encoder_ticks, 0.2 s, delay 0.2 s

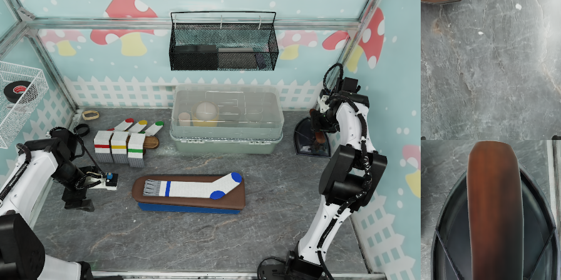R joints -23 115 108 -59 -7 -13, 452 -474 176, 41 -6 -91, -15 -99 0, 28. L joints 5 86 69 -75 8 95, 247 301 136, -2 -15 -99, -100 -1 3, 84. Camera -114 -30 871, 61 -6 -79, -7 -100 2
1788,3359,3277,1379,1970,1895,28,2101,3021,2835,1193,2144,3129,84

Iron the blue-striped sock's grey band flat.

1784,3343,3269,1394,1958,1892,0,2157,2997,2814,1191,2149,3184,84
